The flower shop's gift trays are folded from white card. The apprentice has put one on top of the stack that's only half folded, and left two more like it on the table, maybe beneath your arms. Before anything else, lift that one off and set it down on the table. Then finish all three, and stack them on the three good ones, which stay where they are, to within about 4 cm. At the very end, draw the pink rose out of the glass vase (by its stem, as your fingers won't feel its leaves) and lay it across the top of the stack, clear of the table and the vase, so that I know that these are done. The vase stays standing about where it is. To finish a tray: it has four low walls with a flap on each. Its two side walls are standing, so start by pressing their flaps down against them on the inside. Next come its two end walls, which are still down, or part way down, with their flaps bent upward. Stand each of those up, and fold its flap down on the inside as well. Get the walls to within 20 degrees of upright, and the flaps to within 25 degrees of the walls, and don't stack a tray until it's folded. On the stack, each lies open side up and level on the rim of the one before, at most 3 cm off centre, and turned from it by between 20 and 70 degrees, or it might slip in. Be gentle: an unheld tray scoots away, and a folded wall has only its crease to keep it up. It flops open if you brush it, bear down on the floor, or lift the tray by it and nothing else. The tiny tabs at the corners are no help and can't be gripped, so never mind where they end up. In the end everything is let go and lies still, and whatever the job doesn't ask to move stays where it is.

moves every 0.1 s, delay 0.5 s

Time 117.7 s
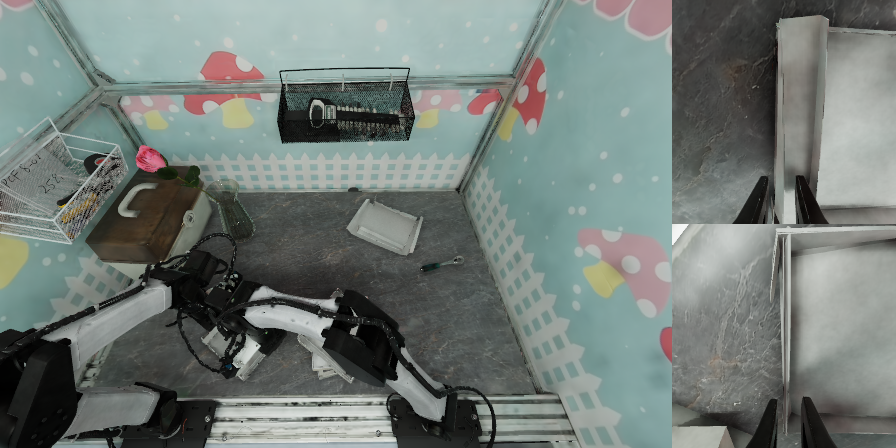C550 R452690309496600506418494557016 L417689323501600508582504443017

R500513500
R499511500
R498509501
R498506501
R498505500
R499503500
hold
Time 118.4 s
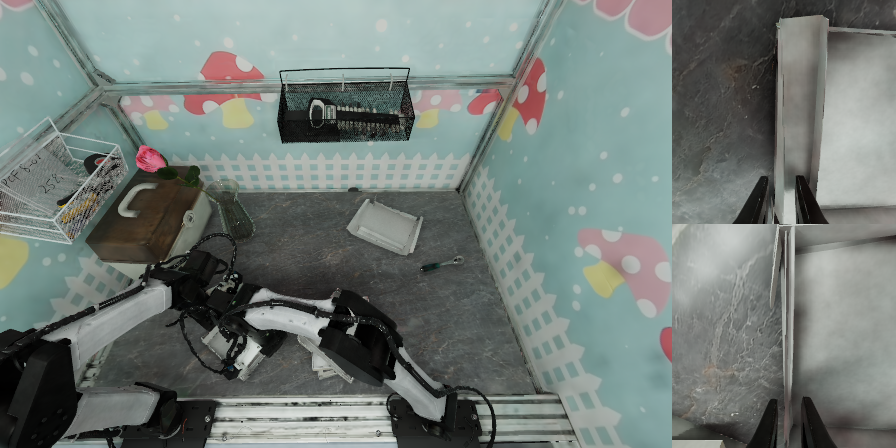C550 R452694309497600506418494557016 L417689323501600508582504443017

R501501499500499500495
R502500498500499500495
R502499499500499500493
R501498499500500500495
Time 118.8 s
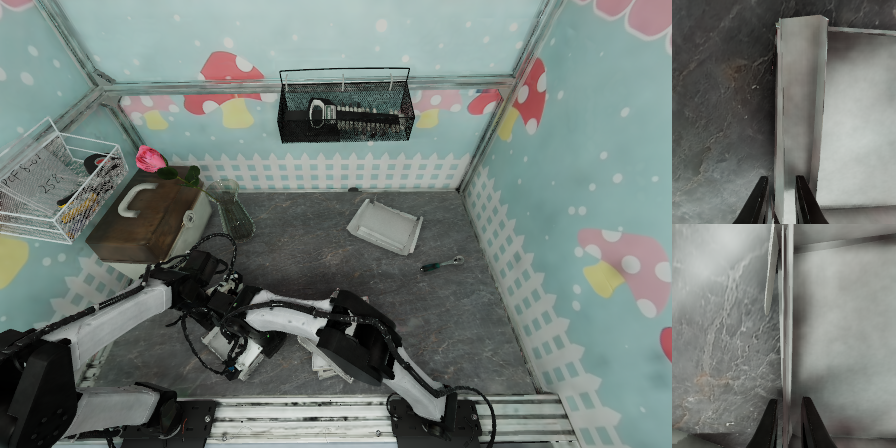C550 R452696309497600506418494557016 L417689323501600508582504443017

R499497500500500501495
R499497500500500501495
R499497500500500501495
R499497500
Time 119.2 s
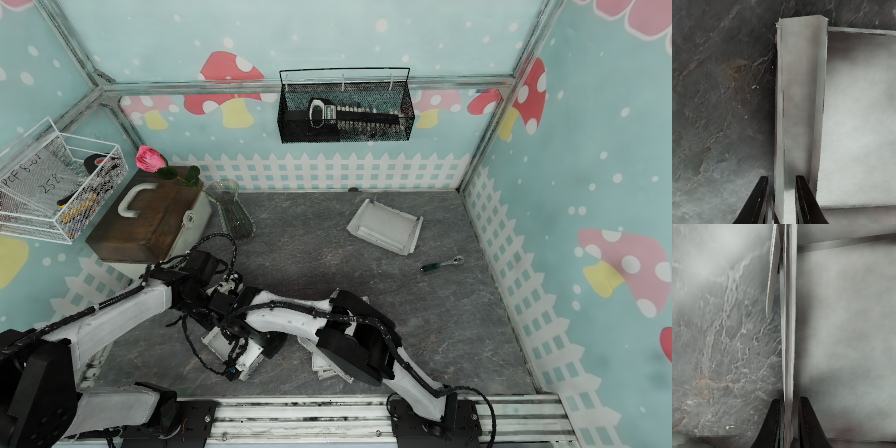C550 R453697309497600506418494557010 L417689323501600508582504443017

R499497500
R499494500500500501506
R499491500
R499491500
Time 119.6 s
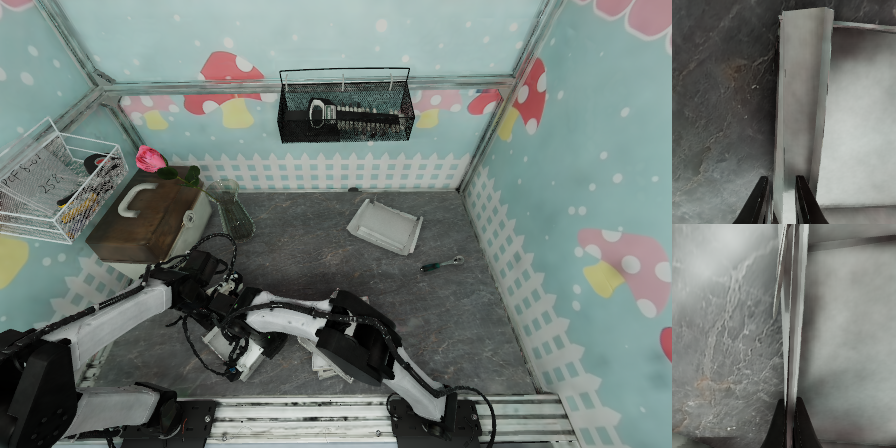C550 R453697309497600506418494557004 L417689323501600508582504443017

R499492500
R499492500
R499492500
R499492500
R499492500
R499492500
R499492501
R498492501
R498493502
R498495502
R498497502
hold
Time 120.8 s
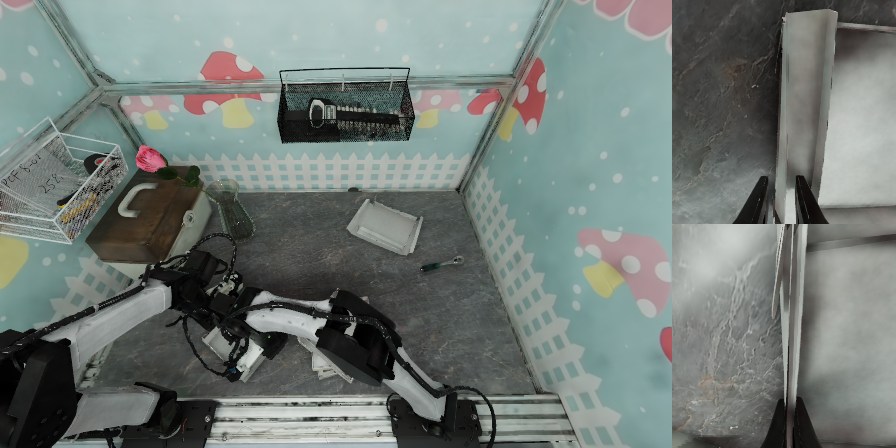C550 R453696308498600505418495557004 L417689323501600508582504443017

hold
hold
L501505500
L501509500
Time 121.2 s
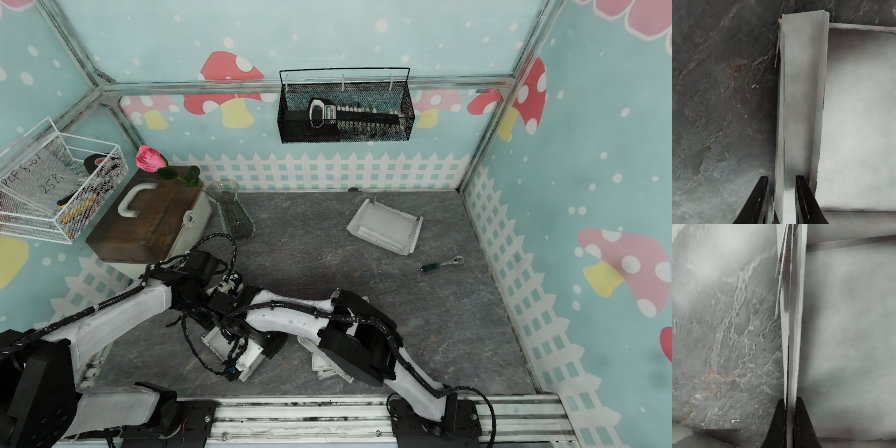C550 R453695308497600505418494557004 L417689323501600508582504443017

L501512500
L501513502
L501513503
L501513504
L502511504
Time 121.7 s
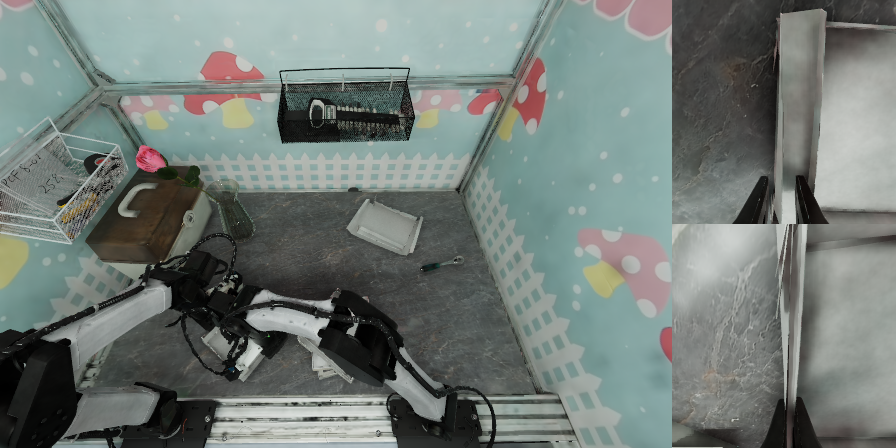C550 R453694308497600505418494557004 L417690323501600508582504443017

L502508505
L502506504
L501505504
L500504503500499500495
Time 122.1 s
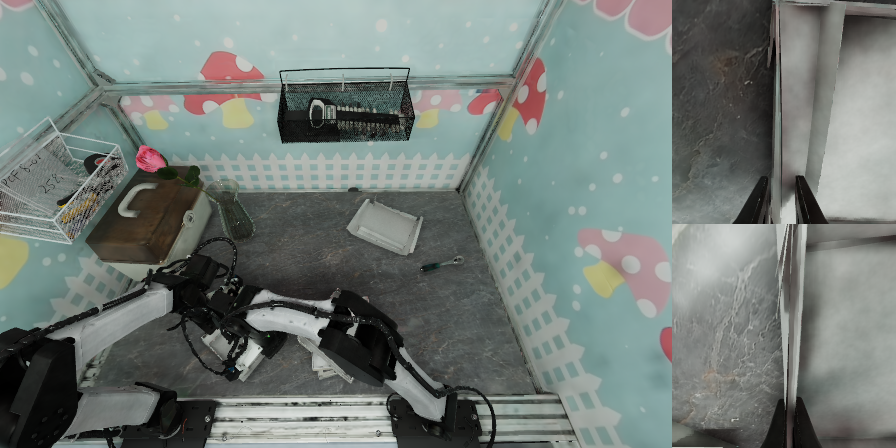C550 R453694309497600505418494557004 L417693322501600508582504443017

L499503504500499500495
L499503504500499500493
L500503503500500500495
L500503503500500500495
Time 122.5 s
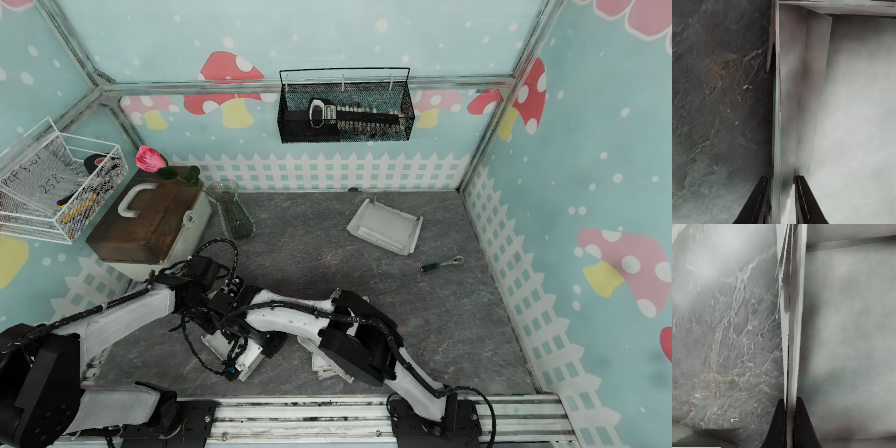C550 R452694309497600506418494557004 L417694323501600509582504443017

R498501501 L501503502499500500495
R497501501 L501503502
R497501501 L501503502
R498500501 L501503502
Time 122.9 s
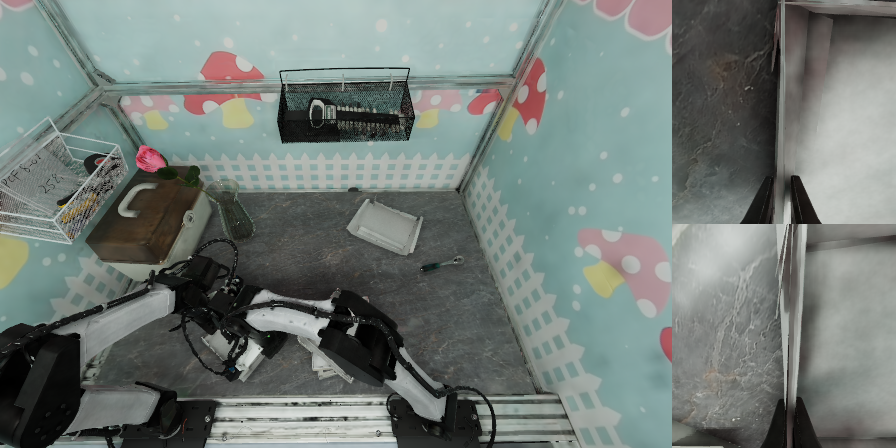C550 R453694308497600505418495557004 L417694323500600509582505443006

L501500502499499499506
R498501501 L501497502
L501497502
L501498502
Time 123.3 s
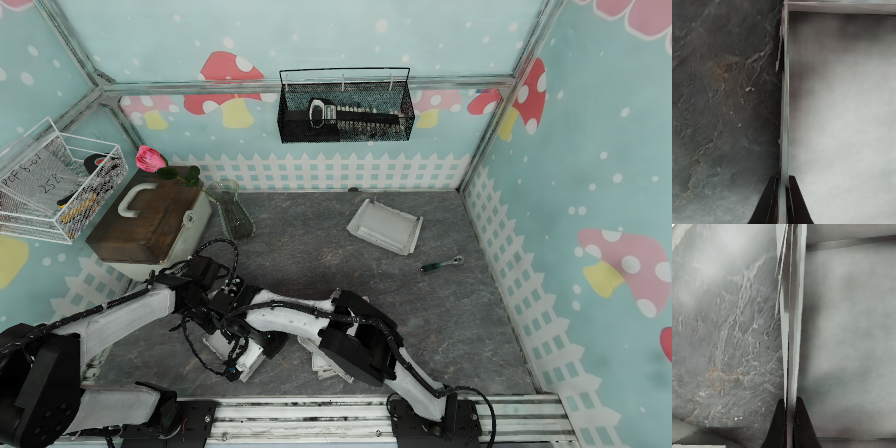C550 R453694308498600505418495557004 L417694323500600509581505442004

L501498502
L502498502
L502498502
L502498502
L502498502
L502498501
L502498501
L502498501
L502499501
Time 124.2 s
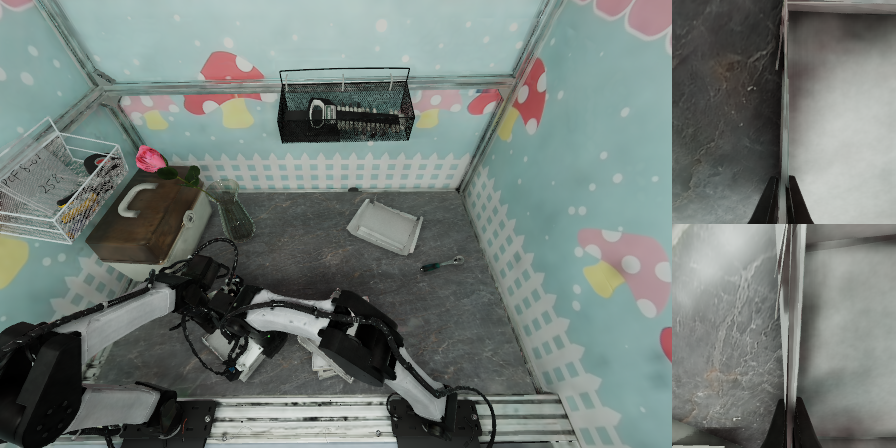C550 R453694308497600505418495557004 L416694323500600508581505442004

L502499501
L502499501
L502499501
L502499501
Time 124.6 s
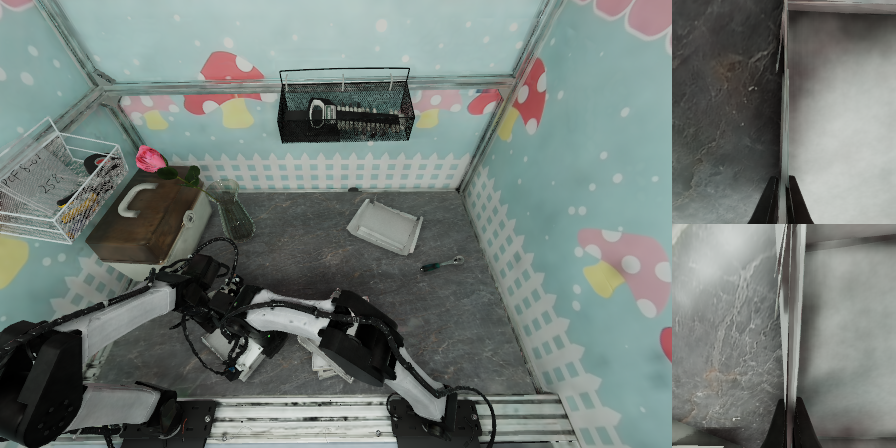C550 R453694308497600505418495557004 L416693323500600508581505442004

L502500501
L502500500
L502500500
hold
L502500500
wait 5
R500487500 L501486500
R499473500 L500473500500500500500
R499456500 L499456500
R497442501 L498446500
R502436498501501502500 L503445498499501502500
R507433495500503503500 L509446497499503502500
R520447490500506503500 L522461497498506502500
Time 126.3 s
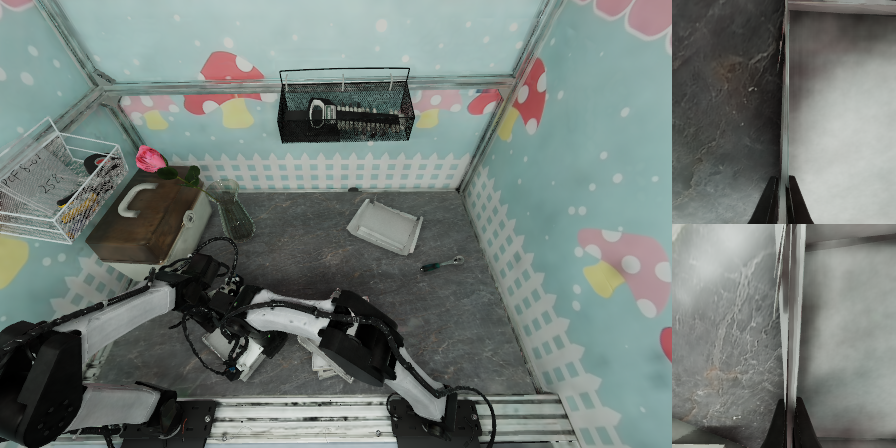C550 R454694309499600505418496557004 L417691323501600507582503442004

R529459487500508503500 L533475497498508502500
R530473487500508503500 L534488498498508502500
R530484489500510503500 L536496501498509503500
R531491491500510503500 L537497504499510503500
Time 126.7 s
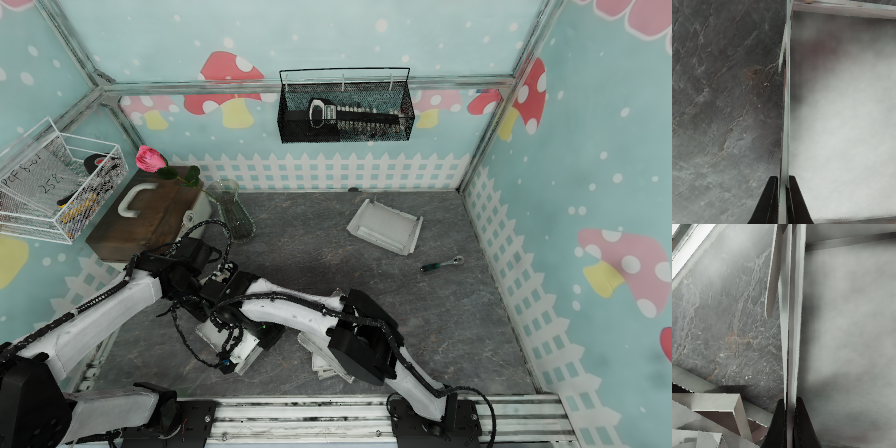C550 R454679310500600506419497558004 L418674325502600509581504442004

R529494491499510502500 L536497505500509503500
R529493492500510503500 L537498506501509503500
R530493492500511503500 L537500507501510503500
R528495493500511503500 L535501507501510503500
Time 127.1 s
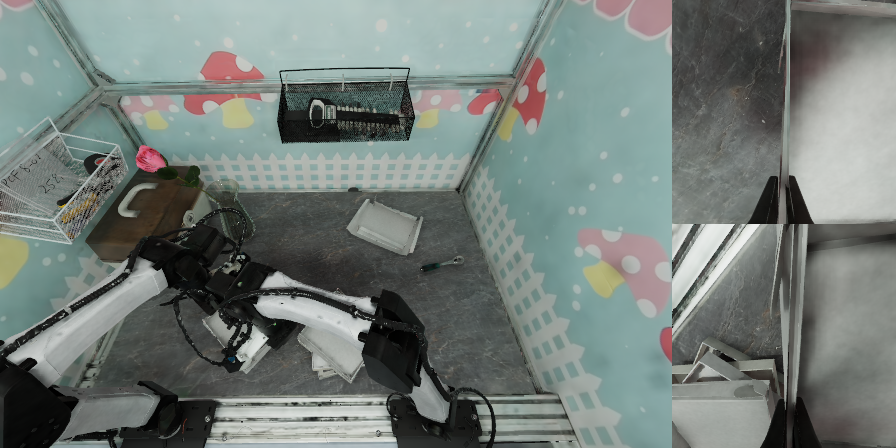C550 R464669307500600507424496565004 L429667325503600508576503435004

R529495493500511503500 L537502507501510503500
R530497493500511502500 L538501507502510503500
R530498493500511502500 L537501507502510503500
R530498493500511502500 L538502507503510502500
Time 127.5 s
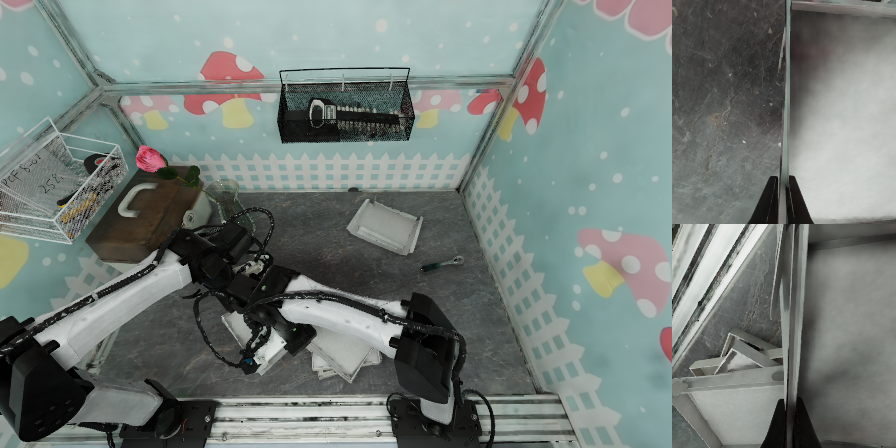C550 R477669304501600506432496573004 L444666326504600506568502427004

R531498493500511502500 L540502508503511502500
R529498493500511501500 L538502508503510502500
R531499493500511501500 L540502509503511502500
R532499493500512501500 L541503508503511502500
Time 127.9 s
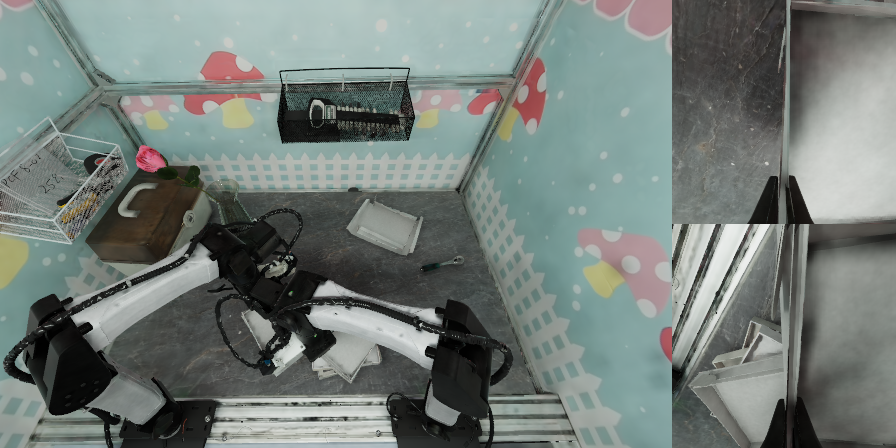C550 R487669302501600507439495579004 L457666327504600505560502420004

R530500493500511501500 L539503508503511502500
R529500493500511501500 L538504508504511502500
R526501494500510500500 L535504508504510502500
R523501495499509500500 L531504508504509502500
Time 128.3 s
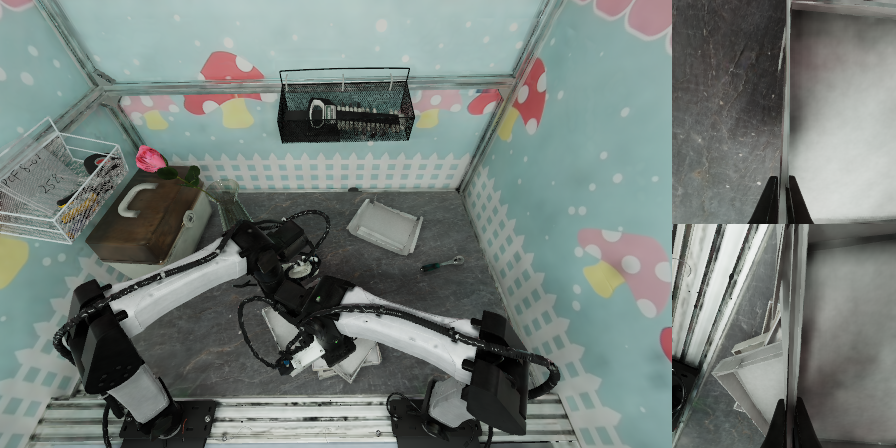C550 R496669300501600507446494584004 L468666328504600504554501416004

R520503495499508500500 L526507508504508502500
R516505496500507500500 L522509507504507501500
R514506495500506500500 L519510506504506501500
R512505496499505500500 L516509507505506501500
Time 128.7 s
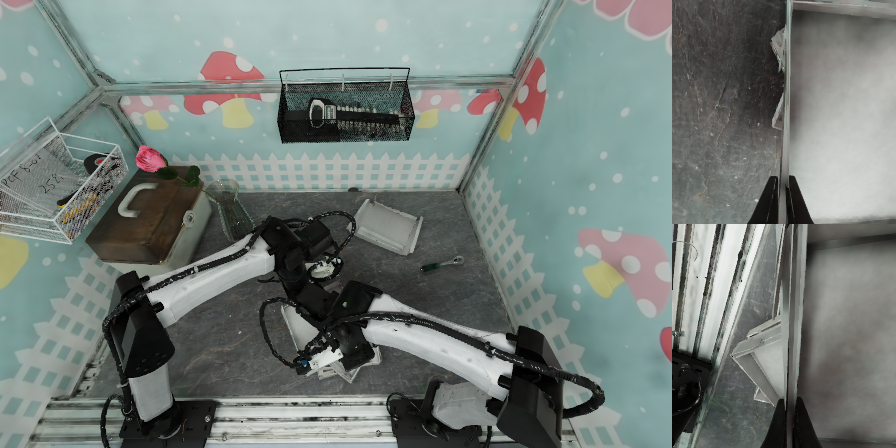C550 R506669298500600508455493589004 L480666329504600503546501411004

R510503498499505500500 L513507507505505502500
R507504498499504500500 L510509507505505502500
R505506498500503500500 L507511507505504502500
R503507498 L504512506505504502500
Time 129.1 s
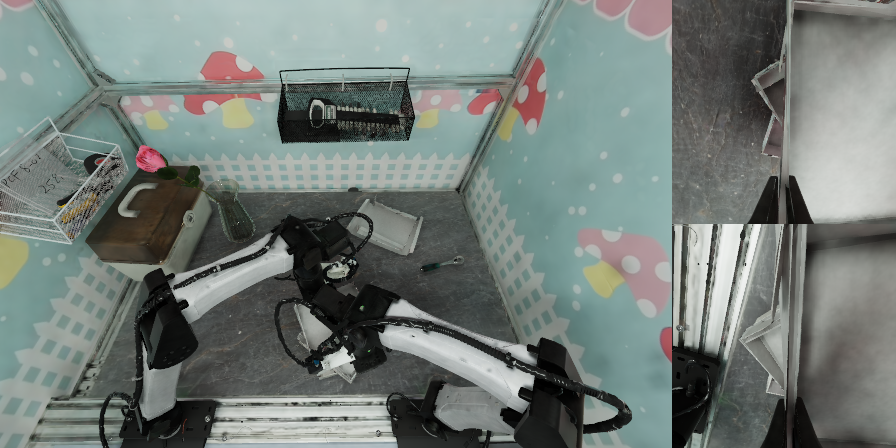C550 R511671297501600508460493591004 L488668329505600502541500409004

R503507498 L504515506505504502500
R503507499 L504517506505503502500
R503504499 L503514506505503502500
R503502499 L503511506505503502500
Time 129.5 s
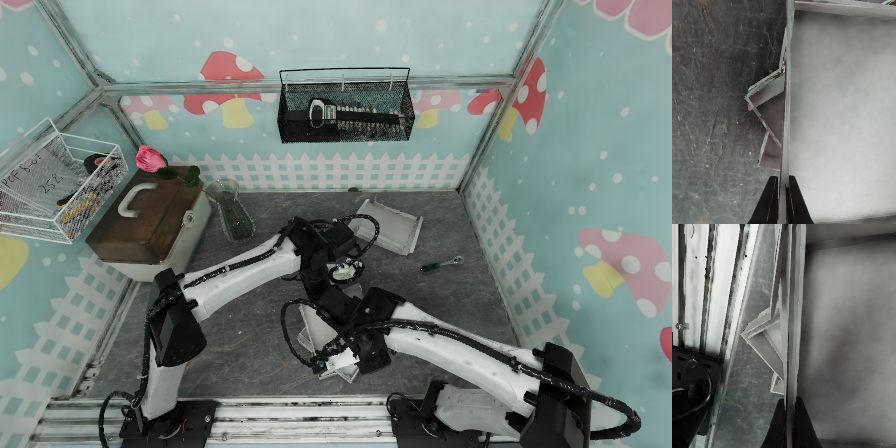C550 R513673297501600507461494592004 L489669329505600502539500408004

R503500499 L503508506505503502500
R503500499 L503508506505503502500
R503500498 L503508506505503502500
R503500499 L503508506505503502500
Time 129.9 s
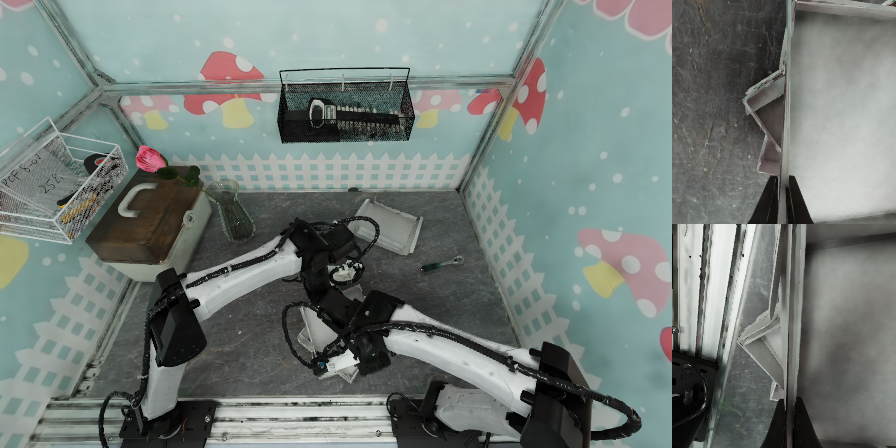C550 R513675297501600508462493592004 L490671329505600502539500408004

R502500499 L503507506505503502500
R502499499 L501506506504503502500
R502499499 L500505505503502502500
R502500499 L499503504
R502500498 L498501503
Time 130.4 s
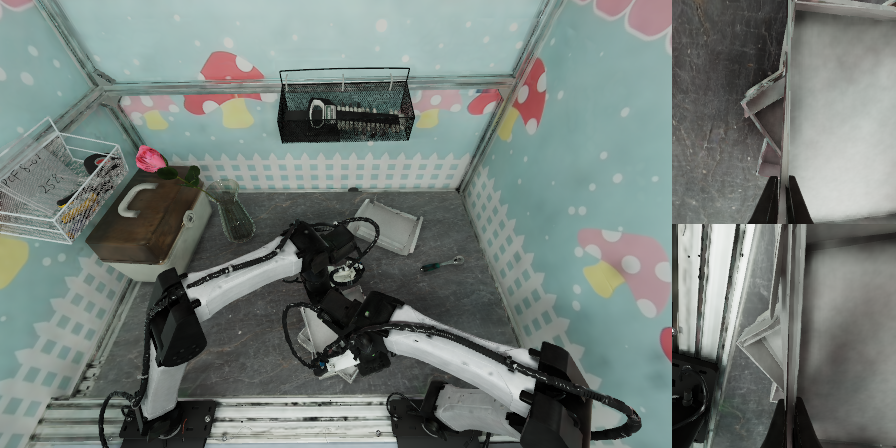C550 R513675297501600508462493592004 L490671329505600503539500408004

R502501498 L498500502
R502501498 L498500502
R503501498 L498499501
R503501498 L498499501
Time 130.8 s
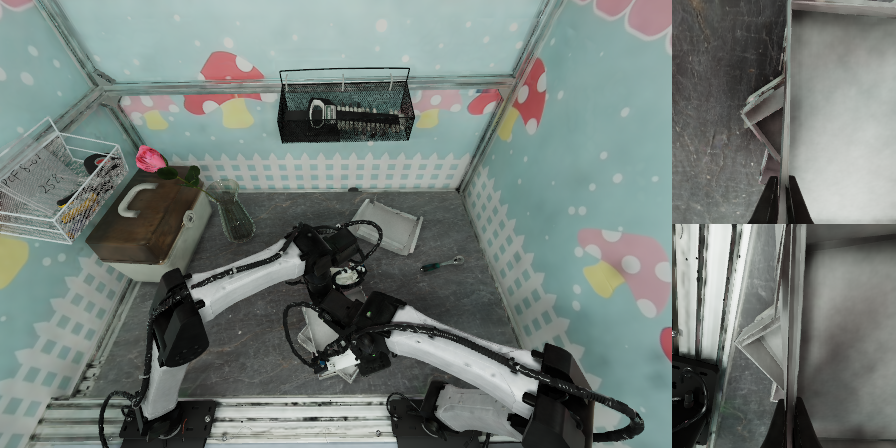C550 R513675297500600508464492593004 L491673330504600505536503407004

R503501498
R503501498
R502501498
R502500498
R501500498
R502500499
R502500499
R502500499
R501500498
R501500498
R501500499499500499526 L500499499500500500526
R501500498499500499526 L500499500500500500526
R502500499499500499517 L499499499500500500516
L497500498
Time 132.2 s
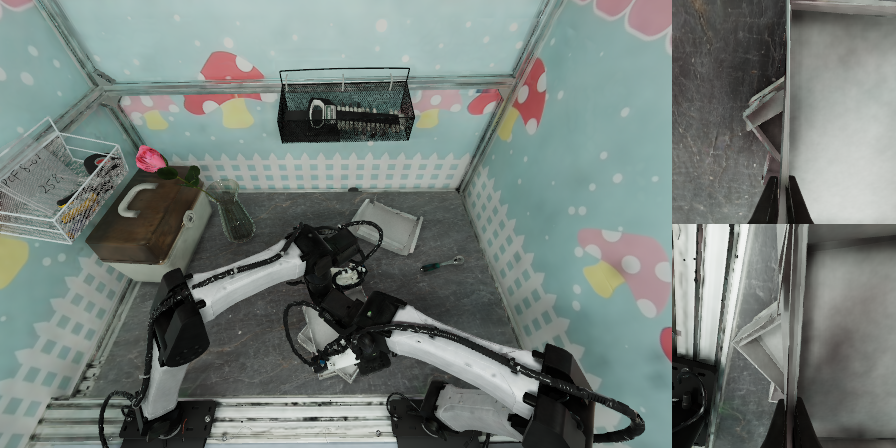C550 R513675297500600509464492593004 L491673330504600506536504407004

L498500498
L498500498
R500490501 L498490498
R500480501 L497480499
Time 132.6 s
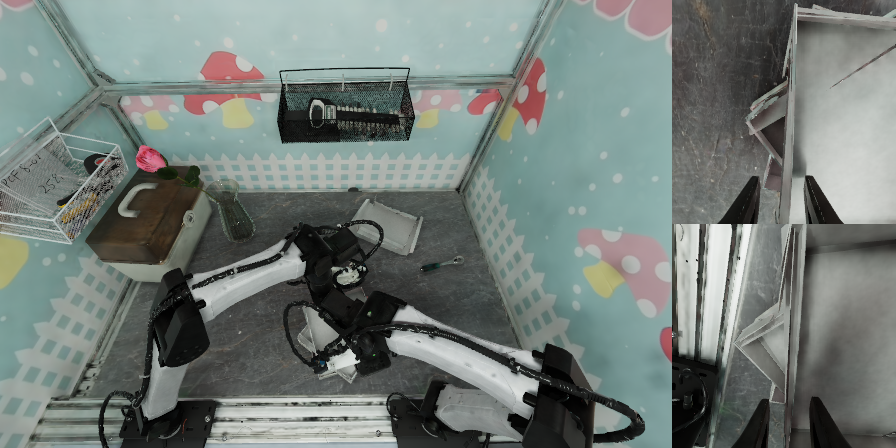C550 R513675297500600508464493593029 L492673331505600507536505407029

R499469502 L498469499
R499465502 L498464499
R506475514501505500500 L491480504498498502500
R513486527500510499500 L483499511497495504500
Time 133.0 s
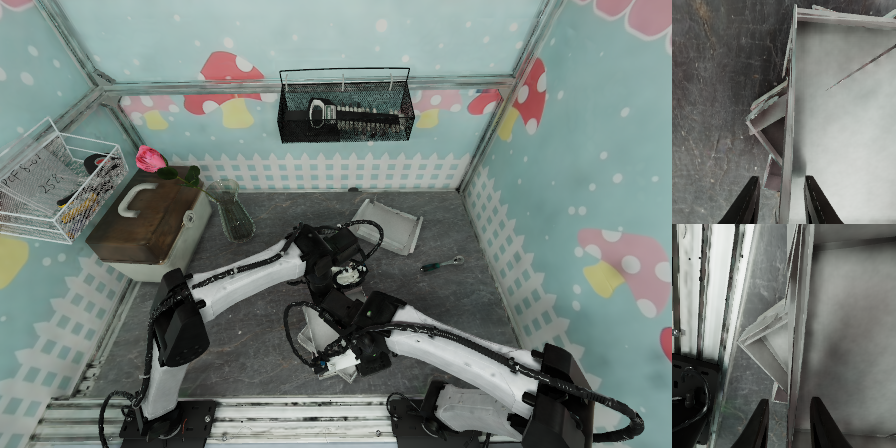C550 R513675297501600507464494593029 L492673331505600507536505407029

R517496538500514498500 L477514516496493505500
R515498542501512499495 L476518522497492504495
R511496543502510501495 L478518523498493503495
R510495546503508502500 L483516524499495501500
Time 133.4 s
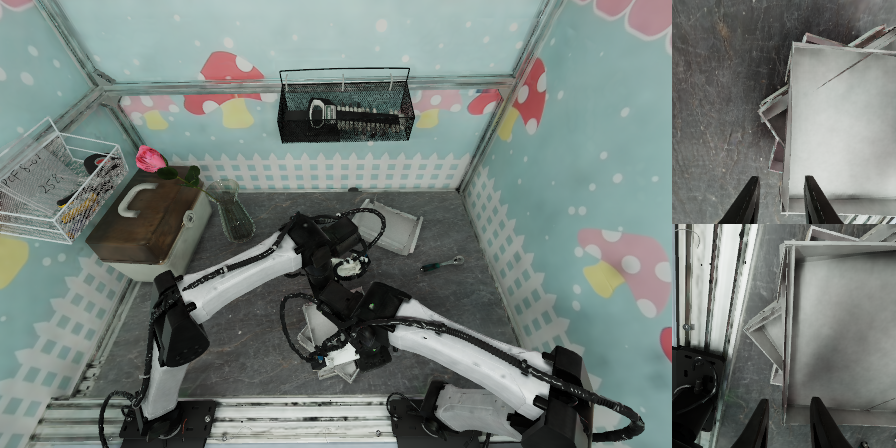C550 R512665298499600508464492593029 L493661332510599510536506407029

R505496535503505502500 L490512518
R505497535504504502500 L490513519500498500500
R506496537503504502500 L489515519499498501500
R508496546504507502500 L486517523499498501500
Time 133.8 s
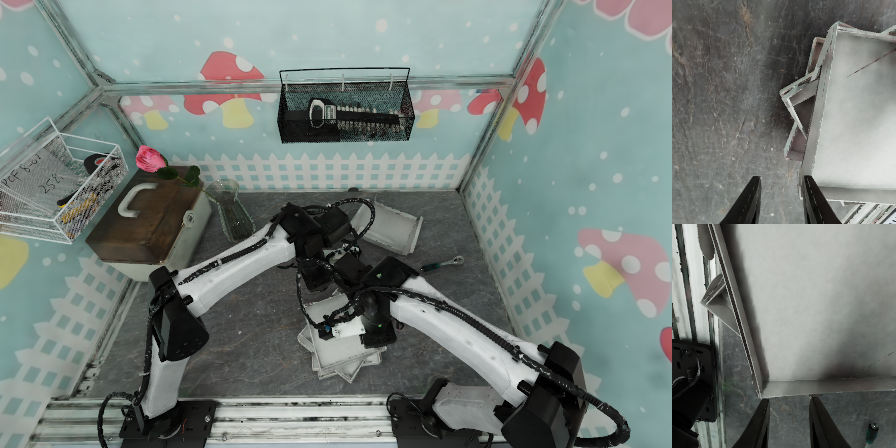C550 R520665312503600505483495598025 L485664339505600508545505411025

R505496538504505502500 L488515518
R505497536504504501500 L489514519499499500500
R507496538503505501500 L489514519500499500500
R509496546503507501500 L487516522499499500500
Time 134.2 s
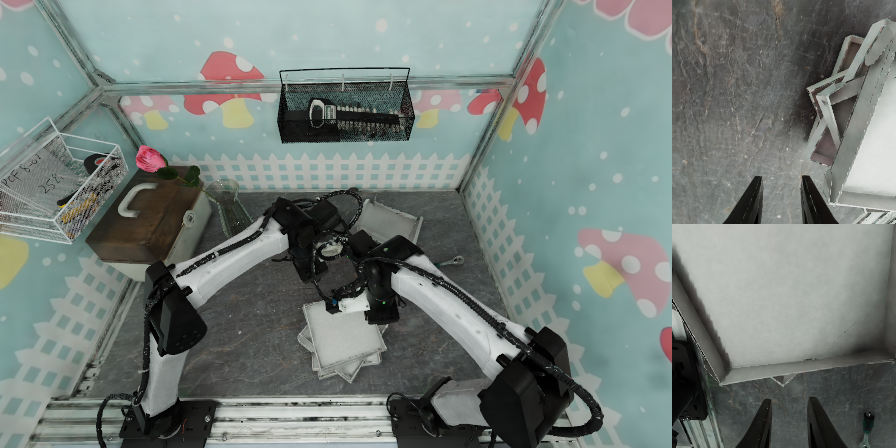C550 R523665320503600505489495599025 L482665344506599510549506413025

R509497536502506501500 L488516518
R508498534502505501495 L488516519499500501495
R509498536502505501495 L490514520499500500495
R510498543502507501500 L488513523500499499500
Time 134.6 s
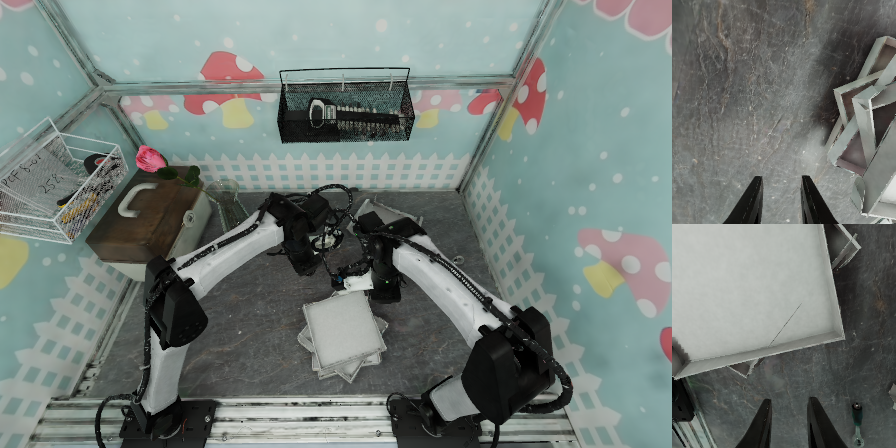C550 R526664334503600507497493600025 L478667351505599510553506415025

R509499533502506500500 L491510520
R509500531501506500500 L491509521500499499500
R510500533501506500500 L492509522500499499500
R512501542501508500500 L490511525500499499500
